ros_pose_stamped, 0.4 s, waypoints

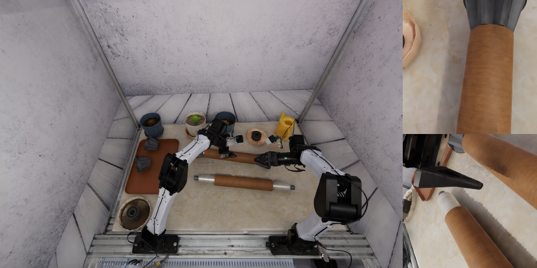R 341 -195 166, 22 87 -45, 44 -50 -75, 82. L 441 -85 127, 10 -73 -68, -98 5 -21, 83. Camera -123 50 924, 65 5 -76, 1 -100 -5
right_pose: {position: {x: 0.3413, y: -0.1953, z: 0.1665}, orientation: {x: -0.838, y: -0.141, z: -0.214, w: 0.481}}
right_gripper: {position: 0.0821}
left_pose: {position: {x: 0.4409, y: -0.0848, z: 0.1272}, orientation: {x: 0.600, y: -0.693, z: 0.336, w: 0.216}}
left_gripper: {position: 0.0828}

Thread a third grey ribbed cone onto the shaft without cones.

right_pose: {position: {x: 0.3310, y: -0.1754, z: 0.1315}, orientation: {x: -0.854, y: -0.297, z: -0.206, w: 0.373}}
right_gripper: {position: 0.0832}
left_pose: {position: {x: 0.4700, y: -0.0144, z: 0.1372}, orientation: {x: 0.751, y: -0.554, z: 0.296, w: 0.205}}
